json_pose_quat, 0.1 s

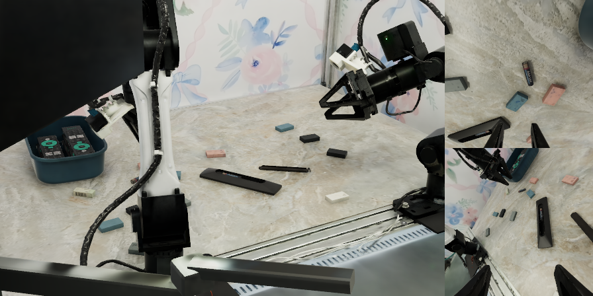R 164 -133 182, 44 79 -43, 48 -61 -63, 64. L 358 189 100, 0 -11 -99, 100 8 -1, 24. Camera -829 658 639, 80 -44 -40, -48 -88 1
{"right": {"position": [0.164, -0.133, 0.182], "rotation": [0.426, -0.837, -0.121, -0.323], "gripper": 0.064}, "left": {"position": [0.358, 0.189, 0.100], "rotation": [0.038, 0.676, 0.735, -0.039], "gripper": 0.024}}

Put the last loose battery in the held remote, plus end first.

{"right": {"position": [0.174, -0.119, 0.151], "rotation": [0.344, -0.859, -0.126, -0.357], "gripper": 0.065}, "left": {"position": [0.379, 0.185, 0.060], "rotation": [0.082, 0.640, 0.761, -0.060], "gripper": 0.023}}
